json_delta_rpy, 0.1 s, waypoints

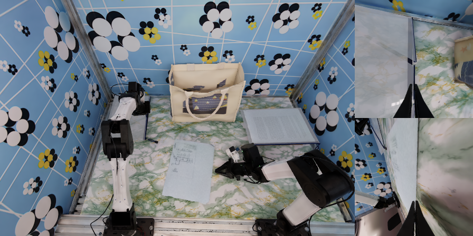R 238 -79 22, 15 81 -56, -11 -55 -83, 0. L 573 297 66, 44 -13 -89, 1 -99 15, 5. Camera -120 77 893, 61 4 -79, 1 -100 -4

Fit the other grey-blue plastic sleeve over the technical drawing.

{"right": {"position": {"x": 0.1, "y": 0.3, "z": 0.2}, "rotation": {"roll": 0.0, "pitch": -0.3, "yaw": -0.1}}, "left": {"position": {"x": 6.8, "y": 3.8, "z": 3.2}, "rotation": {"roll": 1.3, "pitch": -2.0, "yaw": -0.1}, "grip": 0.00}}
